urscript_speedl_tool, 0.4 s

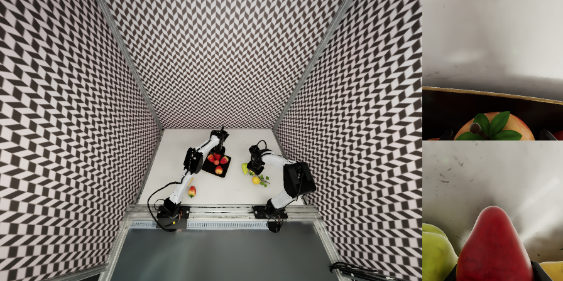R 304 842 375, 1 100 -2, 71 -2 -70, 47. L 48 840 529, 3 100 6, 97 -2 -22, 66. Camera 882, -1 78 63, 100 1 0

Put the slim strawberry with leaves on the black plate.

speedl(in_tool([-0.004, -0.018, -0.070, 0.07, 0.01, -0.42]), a=5) # right
rq_move(133) # right
speedl(in_tool([-0.061, -0.023, -0.111, -0.06, 0.12, -0.14]), a=5) # left
rq_move(71) # left
